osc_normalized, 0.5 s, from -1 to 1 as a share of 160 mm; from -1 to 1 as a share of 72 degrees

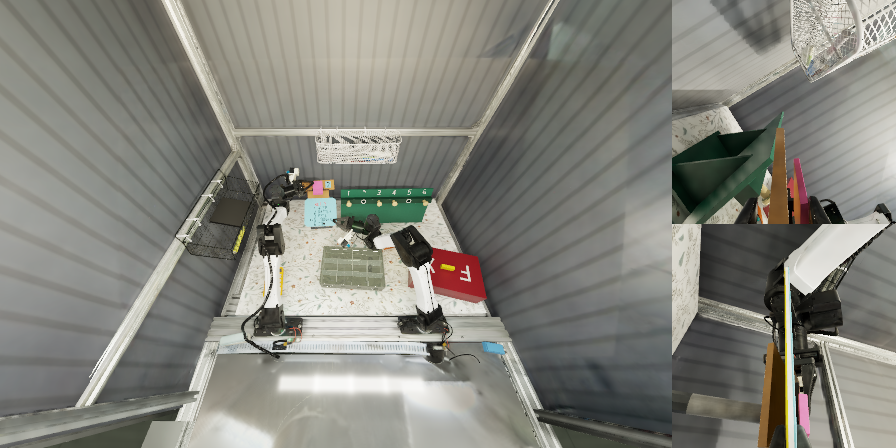R 435 58 170, 27 96 11, -36 -1 93, 4. L 613 176 256, 28 -95 14, -52 -2 86, 26. Camera -147 49 897, 61 1 -79, -1 -100 -2

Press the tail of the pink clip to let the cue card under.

[0.073, 0.005, 0.042, -0.002, -0.005, 0.001, 1.00, 0.000, -0.030, -0.001, -0.001, -0.001, -0.003, 0.73]
